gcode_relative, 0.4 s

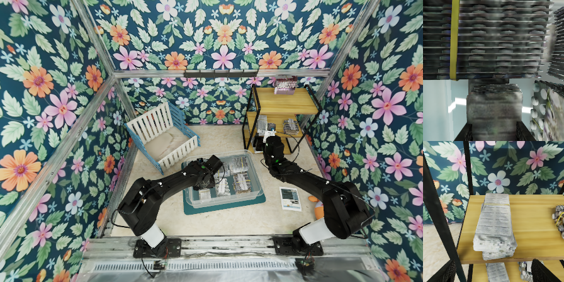R 453 -200 228, 97 -8 -22, -8 -100 1, 74. L 263 108 73, 27 1 -96, 16 -99 4, 41. Camera -120 73 885, 63 -1 -77, -1 -100 0

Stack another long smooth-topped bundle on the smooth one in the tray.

T1 G91 G1 X-0.5 Y-0.2 Z-0.2 A0.0 B0.0 C0.0 S75.5
T2 G91 G1 X-0.3 Y-0.1 Z0.3 A-0.3 B-0.2 C0.0 S29.8
